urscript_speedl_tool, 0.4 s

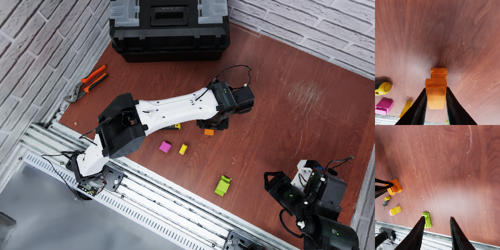R 256 647 -27, -10 91 39, 70 35 -62, 44. L 76 714 167, -2 100 -1, 99 2 -11, 31. Camera 754, -1 97 22, 100 1 0

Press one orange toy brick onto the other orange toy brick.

speedl(in_tool([0.000, 0.000, 0.000, 0.00, 0.00, 0.00]), a=5) # right
rq_move(129) # right
speedl(in_tool([0.001, 0.000, 0.003, 0.00, -0.01, -0.01]), a=5) # left
rq_move(255) # left
